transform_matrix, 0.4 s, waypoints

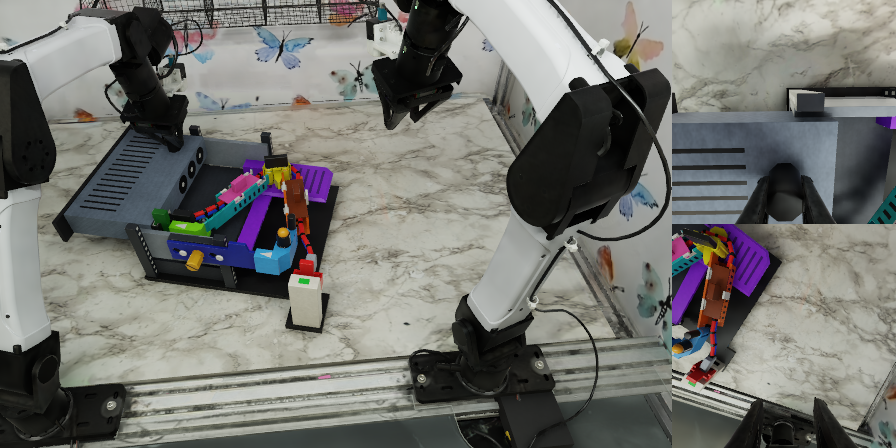R 265 -216 293, 24 9 -97, 34 -94 0, 39. L 452 167 147, 25 -7 -97, -26 -97 0, 24. Camera -307 -70 685, 69 -6 -72, -10 -100 -1
right matrix: 0.907 0.344 0.243 0.265 0.333 -0.939 0.088 -0.216 0.258 0.001 -0.966 0.293; gripper: 0.039
left matrix: 0.932 -0.261 0.252 0.452 -0.251 -0.965 -0.069 0.167 0.261 0.001 -0.965 0.147; gripper: 0.024

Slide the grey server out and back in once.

right gripper: 0.040
left matrix: 0.931 -0.261 0.254 0.436 -0.251 -0.965 -0.071 0.107 0.264 0.002 -0.965 0.147; gripper: 0.000
